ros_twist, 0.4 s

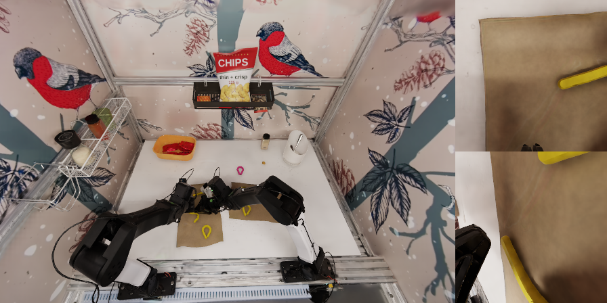R 275 136 21, -2 82 -57, 4 -57 -82, 0. L 312 184 40, 56 -2 -83, -4 -100 0, 0. Camera -112 35 858, 67 -7 -74, -8 -100 2

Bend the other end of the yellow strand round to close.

right_twist: {linear: {x: 0.000, y: 0.000, z: 0.000}, angular: {x: 0.00, y: 0.00, z: 0.00}}
right_gripper: {position: 0.000}
left_twist: {linear: {x: 0.000, y: 0.000, z: -0.025}, angular: {x: 0.00, y: -0.01, z: 0.00}}
left_gripper: {position: 0.000}
